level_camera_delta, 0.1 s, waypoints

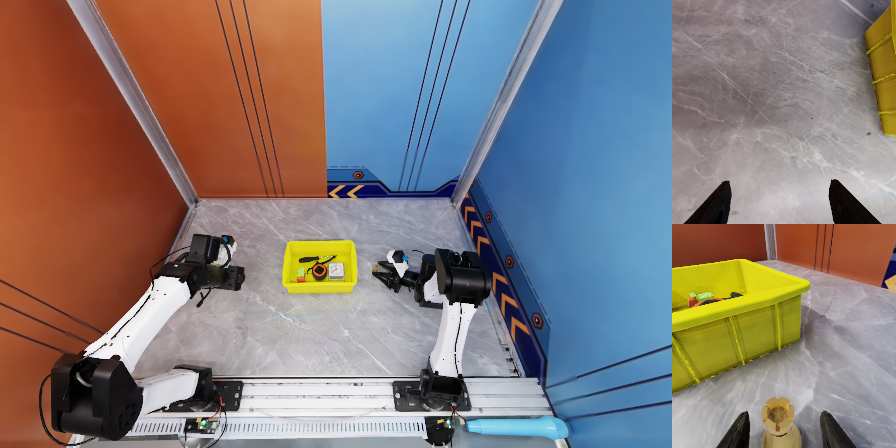R 151 850 509, -85 21 48, 50 4 87, 44. L -319 745 421, 6 87 48, 99 1 -13, 68. Camera 878, 0 76 65, 100 0 0

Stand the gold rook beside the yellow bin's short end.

R500491504504499501501 L500500501500500500501
